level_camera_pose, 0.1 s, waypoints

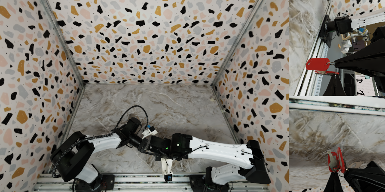R 95 729 228, -14 96 24, -99 -11 -11, 2. L 64 736 233, 86 22 -47, 8 -95 -30, 2. Camera 875, 1 76 64, 100 -2 0
R524682307486596524401489489002 L516684308586522453508405470002

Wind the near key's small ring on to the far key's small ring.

R524682307486596523401488490000 L517685308585522453510405472000
